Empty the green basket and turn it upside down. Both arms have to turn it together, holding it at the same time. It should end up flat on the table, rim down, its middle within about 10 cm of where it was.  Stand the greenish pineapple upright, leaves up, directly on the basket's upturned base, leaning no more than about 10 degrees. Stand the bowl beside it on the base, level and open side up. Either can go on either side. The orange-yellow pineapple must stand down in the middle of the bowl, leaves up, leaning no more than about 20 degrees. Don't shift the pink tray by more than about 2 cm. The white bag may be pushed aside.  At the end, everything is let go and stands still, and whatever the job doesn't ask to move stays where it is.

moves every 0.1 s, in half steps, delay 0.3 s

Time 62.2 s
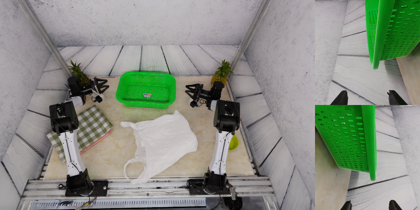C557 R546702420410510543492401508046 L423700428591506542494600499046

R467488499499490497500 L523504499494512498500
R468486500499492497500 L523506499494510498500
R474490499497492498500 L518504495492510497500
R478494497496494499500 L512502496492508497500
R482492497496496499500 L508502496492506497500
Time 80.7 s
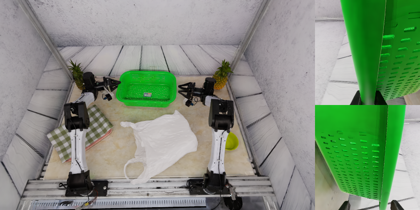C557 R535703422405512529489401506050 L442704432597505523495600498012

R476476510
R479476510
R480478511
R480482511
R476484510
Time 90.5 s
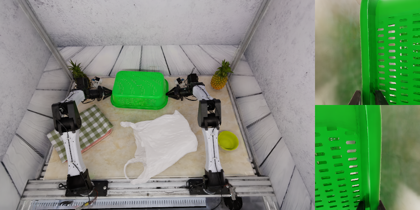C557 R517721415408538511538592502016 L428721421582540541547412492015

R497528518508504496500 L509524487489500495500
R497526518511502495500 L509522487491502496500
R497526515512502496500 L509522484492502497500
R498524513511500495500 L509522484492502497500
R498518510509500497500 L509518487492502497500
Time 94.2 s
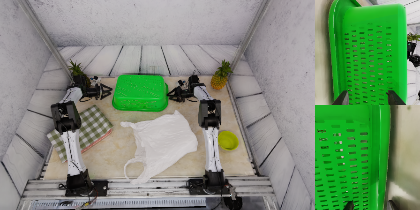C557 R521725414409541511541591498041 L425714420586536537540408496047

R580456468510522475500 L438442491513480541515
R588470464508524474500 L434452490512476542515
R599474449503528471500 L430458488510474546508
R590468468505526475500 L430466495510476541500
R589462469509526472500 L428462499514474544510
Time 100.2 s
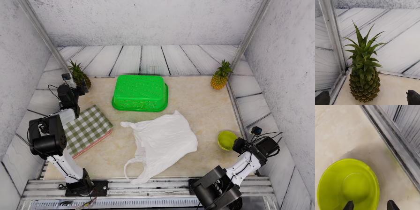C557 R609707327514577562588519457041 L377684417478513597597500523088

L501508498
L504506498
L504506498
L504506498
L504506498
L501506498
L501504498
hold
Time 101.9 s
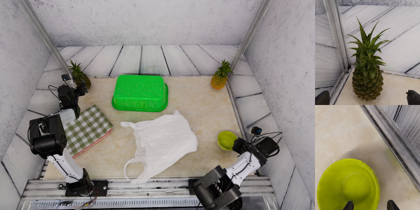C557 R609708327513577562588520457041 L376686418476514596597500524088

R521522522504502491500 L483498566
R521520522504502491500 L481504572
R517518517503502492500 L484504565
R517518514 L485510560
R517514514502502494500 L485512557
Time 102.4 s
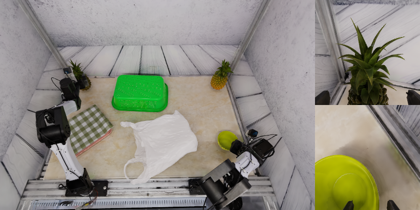C557 R609718328512578562588521457041 L372688435476513596597500524088

R514510512 L485504557
R512506508 L489504548
R508500506 L495506525
R507500505 L498502513
R505502503 L500500507
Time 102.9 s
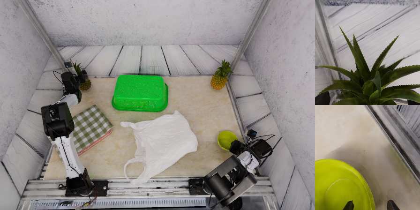C557 R611721330512577562588521457041 L369690446476513596597500525088

R505502503 L500496507
R503502502498502499460 L500494507
R502502501498502499460 L501494506
R502502501498502499479 L501498503
R499508497497502501495
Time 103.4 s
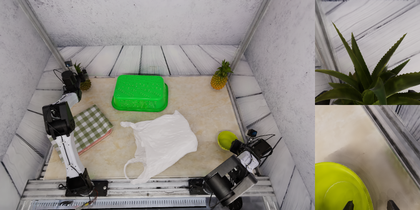C557 R611721330513577563588520457031 L368691448476514596597500525088

R499508494496500502495
R499508494496500502495
R499508494 L500498500500500500460
R499508494 L500496500500500500460
R499508494 L500496500500500500460
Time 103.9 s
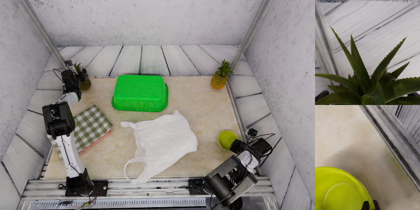C557 R612720331514576564588521457006 L368691448476515596597500524088

R499508494 L500496500500500500460
R499508494 L500498500500500500460
R499508494 L500498500500500500479
R499508494 L500498500502500501488
R499508494 L502498501502500501488
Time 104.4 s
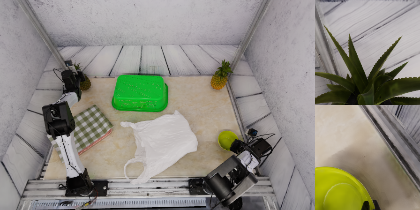C557 R612720331514576564588521457006 L368691448476515596597500524017

R499508494 L502496501502500501489
R499506494
R499508494
R499488494
R499468494
R498440496 L502484501
R498412503 L500470500
R499412509 L500468500
R495396514 L500432500
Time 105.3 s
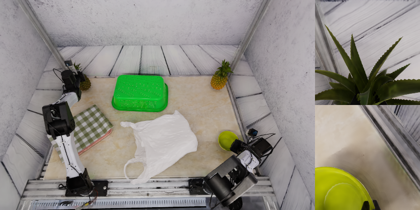C557 R611719330513578562587521455006 L368691448476515596597500524013

R490384515 L501396498
R490378518 L502376497
R490382518 L503364492506500502490
R485430504 L504382488508500503490
R483466496498502506495 L505402486508500503490
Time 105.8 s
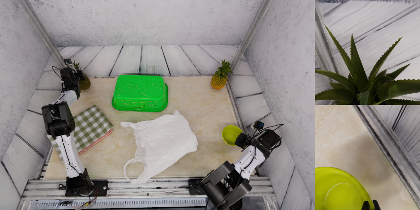C557 R613702333515577562588518456006 L368688449476518595597500524013

R487486494 L505422486508500503490
R492484497 L504432488508500503490
R494478501 L504430488509500504490
R495476504506500499495 L502424490512500504490
R498476506507498497495 L504426491514500505490
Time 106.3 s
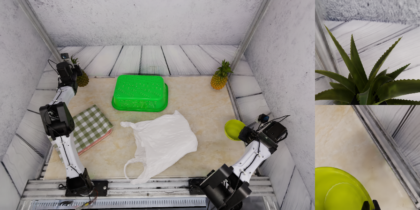C557 R612693334514579560588518455006 L367682450476521595597500524013

R501478506507498497495 L502438494512500504490
R499486504 L501462498508500503490
R498494503 L499492502
L499512502
L499518502
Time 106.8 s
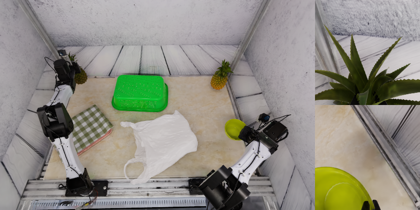C557 R612690334515578561588518456006 L368671448476515596597500524013

L499518502
L499518502
L499518502
L499518502
L499520502
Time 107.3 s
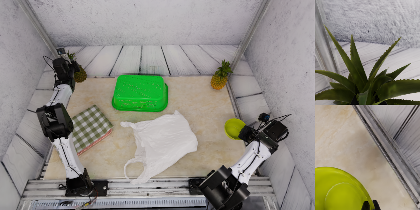C557 R611690335513577562588520456006 L368670448476514596597500524013

L500520500
L500520500
L501516503
L499510502
L499506502
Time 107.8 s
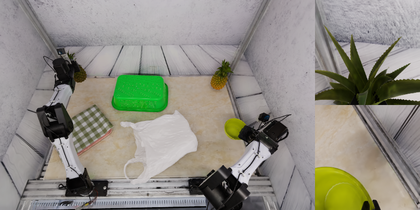C557 R611690335513577562588520456006 L368670448476514596597500524012

L499506502
L501506503
L501508503
R479488517500498500495 L517494490500502500490
R457478534500494500495 L533484477500504500490
R456476535 L535480473
R453476536499498502495 L547446467504508501490
R453480533496502502495 L552406460510508502490
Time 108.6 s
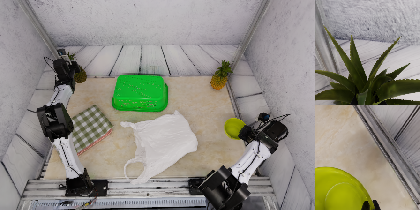C557 R610689336512577562589520458006 L368673448476515596597500524012

R443476541494502501495 L554390454513508502490
R458482529494504501495 L545400460513508502490
R463486528494508501495 L549416461510508502490
R461490531494506501495 L553434459507508500490
R449488542493504503495 L561438455504510501490
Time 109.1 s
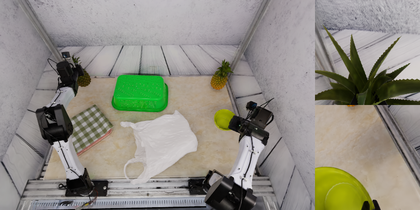C557 R597682346507576565593519468006 L376672443480518596598500521012

R463492535494504501495 L552434460506508502490
R468494536494506501495 L550426459507508500490
R461496539493506500495 L551428455507508500490
R447492548494502498495 L557436449503510499490
R461494539496504499495 L550446457503508499490
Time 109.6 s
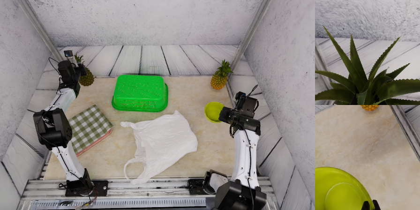C557 R586677354503576565594520472006 L385665438484516597599500516012

R465498539497506498495 L553446459503510499490
R463500543497506498495 L554450457503510499490
R448498554495502497495 L562452453500512500490
R460500543 L553454459501510498490
R463502543497504498495 L556452458503510499490
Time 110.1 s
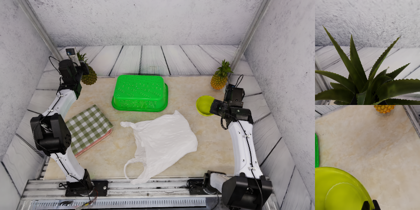C557 R575674363500576565595520476006 L394657433489514598599500511012

R460504543498504496495 L557456459503512499490
R445504554498500496495 L565460455501514498490
R458506546 L553462462501512498490
R460508548498502496495 L558464462501512498490
R459506549499502497495 L561466464501512498490
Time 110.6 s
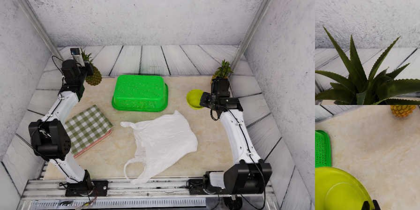C557 R563672372497577564596520481006 L404653428496514599600500504012

R445506559499500497495 L571470461501514498490
R455510547 L558472465501512498490
R455514547498502496495 L556472468501512498490
R454516549499502494495 L555474473501512498490
R445516559499498494495 L565476472501514498490
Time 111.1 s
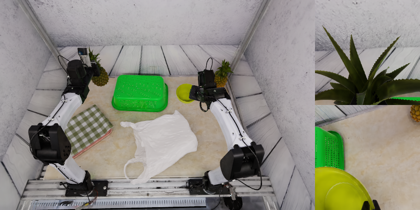C557 R551672382493577563597520486006 L417650424504514599600500496012

R455520547 L558476472501512498490
R457524548499500494495 L558480477503512499490
R454526549499500494495 L557482481504512498490
R441526557499498494495 L565486484504512498490
R454528546 L554486486504510498490
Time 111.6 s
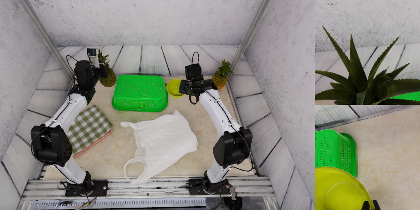C557 R540673391490577563597520491006 L429650422512514598599500487012

R455534544498500496495 L552494495504510498490
R454536546498500496495 L550502505504510498490
R444536556499498494495 L556510514504510498490
R454536546497500493495 L551512514501508498490
R453544543495498494495 L545510512504508498490
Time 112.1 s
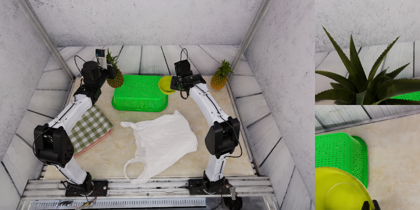C557 R529675400486577563598521496006 L440650421520514597598500480012

R453546543495498494495 L538496512507506497490
R445546552497498493495 L538492512509506497490
R458548536495500494495 L532490510508506496490
R460562530495498494495 L530500509508504496490
R462572530493498493495 L526508508508504496490
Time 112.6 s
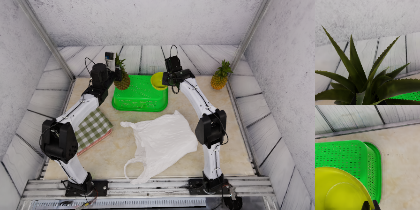C557 R518678411483576563598521501006 L449657423525516595597500474012

R473560528496500495495 L520502506508504496490
R482572519496502495495 L515518503505502496490
R492582504496502495495 L510530500
R497576505 L508536498
R497562505 L508534498
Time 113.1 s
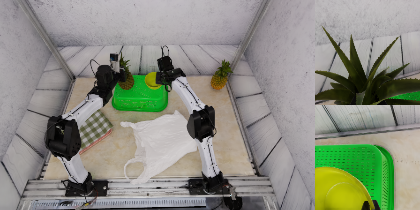C557 R509685417481577561598521504006 L454660425528514595596500472012

R494524508506502499495 L506518499
R499526502 L506508499
R502528497497502493495 L506510499
R503528495497502493495 L504510498
R503528495497502493495 L504510498
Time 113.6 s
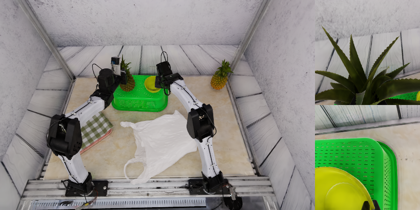C557 R508694418481577561598521504006 L454664425528512595596500471012

R503528495497502493495 L505510496
R505528493496502492531 L504510498498502499540
R506528492496502492531 L504512498498500499540
R505524493495502494523 L501512498496500499540
R503510499 L501516498496500499521
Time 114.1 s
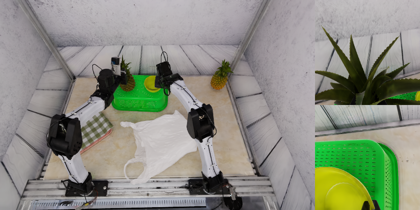C557 R508694419481576562598521504013 L455664425529511595596500471022

R505470493 L495514482494500501515
R506442485 L490512466494500501505
R504432483 L489506463
R516412491508502503513 L482476441
R530398499512502504513 L476450425507500497500
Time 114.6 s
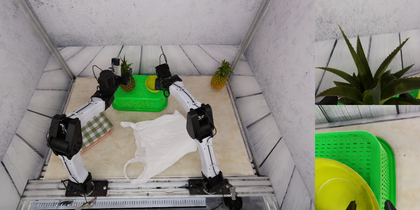C557 R509697416484579560598518502036 L455666424529512595596500471070

R542382502514504505508 L472446410507500497500
R537388503515502506500 L478450434507500497500
R553388518520504506522 L483460444506508499500
R565396526521506505521 L482476449502516501500
R574398537524506504512 L480490437497524501500
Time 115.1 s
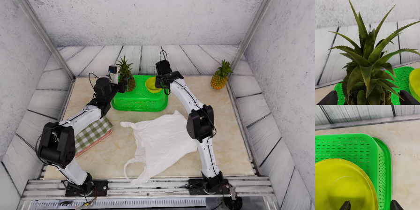C557 R511687416485578560599517502049 L451666411529514595596500471070

R562406531521504505500 L482484449499522502500
R563414529524504504515 L489484456498528503500
R564416527524502504515 L497490462497534505500
R573414531527502504508 L496502461494538505500
R562414526525502505500 L496506463494532505500
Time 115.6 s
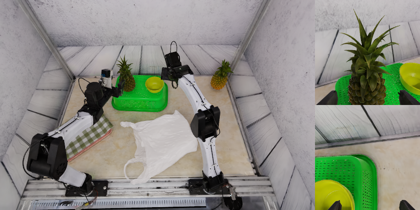C557 R522678421488574567599517499073 L448664404536512592593499463070

R568414525529502503500 L501504460494534505500
R571418520532502503500 L504502456495536507500
R578420520535502502500 L498500454495538507500
R568420521534502504500 L499498460495532507500
R573420521537502503500 L501496457494534505500
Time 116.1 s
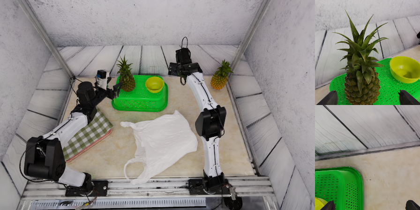C557 R535673426492569572599515496084 L447664400553514584585499447070

R573424517538502502500 L502494455495536504500
R584432512539502500500 L498488454497540505500
R570426512537502499500 L497480462499532504500
R571428510540502499500 L500478461501534503500
R570432505541502497500 L501484460498536503500
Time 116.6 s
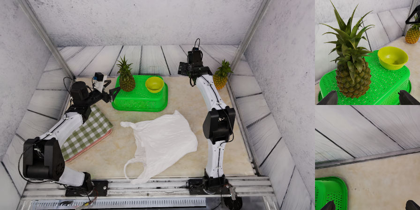C557 R551673427497562578599514492084 L445667395566518573574497433070

R581440495542502495500 L495488458498540503500
R570434500539502496500 L495490465498534503500
R570436497541502494500 L498498467494530501500
R567440495542502492500 L501506467492528502500
R572452484541502490500 L500504468492528502500
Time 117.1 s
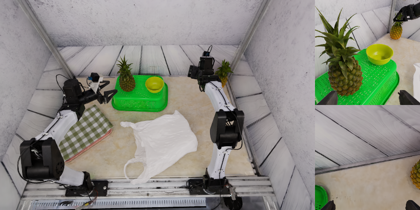C557 R567676426504554584599512488084 L444664390578518560561501421070

R563446490539502493500 L497500473493522500500
R561448489540502491500 L498498479493516500500
R557450484541502490500 L498500482494512498500
R561464474541502487500 L500498486494508498500
R553454480537502489500 L498496489496506499500
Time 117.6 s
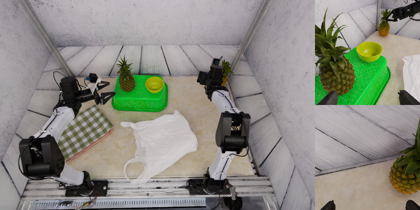C557 R579681423510545589598508484084 L444665387584520550551500414070

R551454482538502487500 L497496491496506499500
R546448483541500487500 L497496493496504499500
R545456480538500487500 L499498494
R544454482535500488500 L501504496
R535446488534500490500
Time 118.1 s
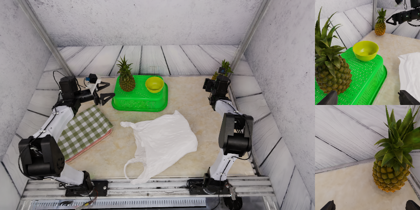C557 R589688417516538591598505481084 L444664386586520548549499413070

R521444495528498491500
R515448506525496493500
R515454513522496493500
R519462515521496495500
R520474516518498495500
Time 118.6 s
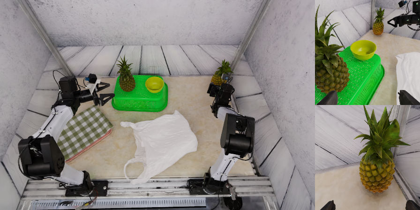C557 R595690414520528594598502479084 L444665385586521546548497412070

R519480518515498496500
R519478518513498495500
R518472520515498496500
R516464519515498496500
R511462515515496496500
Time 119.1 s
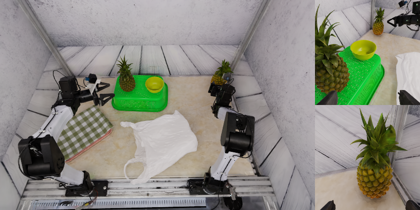C557 R597691415521525595598501479084 L444665385586521546548497412070

R509462511514496497500
R509462511514496497500
R510464510514496497500
R510464510514496497500
R509468508511498498500
